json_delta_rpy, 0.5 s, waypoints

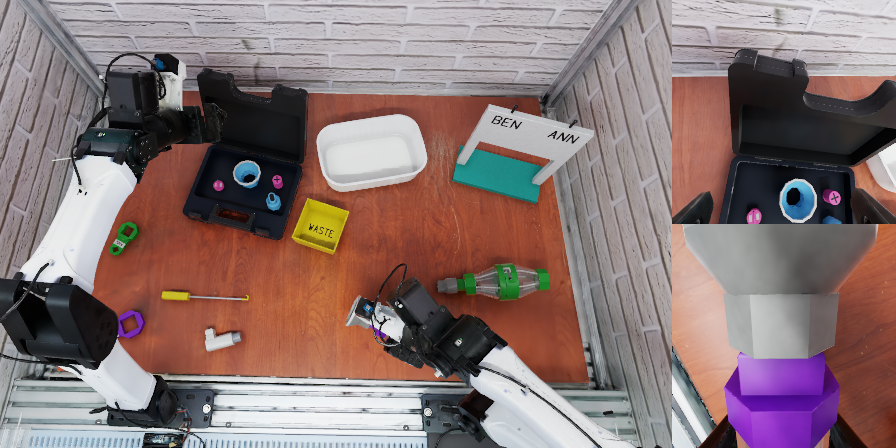R 149 -151 82, 15 26 -95, 92 -40 3, 46. L 533 238 225, 69 -23 -69, -12 -97 21, 88. Camera 67 -30 911, 34 0 -94, 2 -100 1

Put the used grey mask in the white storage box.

{"right": {"position": {"x": 69.1, "y": 51.2, "z": 30.0}, "rotation": {"roll": 10.1, "pitch": -13.2, "yaw": -2.4}, "grip": 0.01}, "left": {"position": {"x": -39.6, "y": -25.7, "z": 15.0}, "rotation": {"roll": -4.4, "pitch": 5.4, "yaw": 2.7}}}
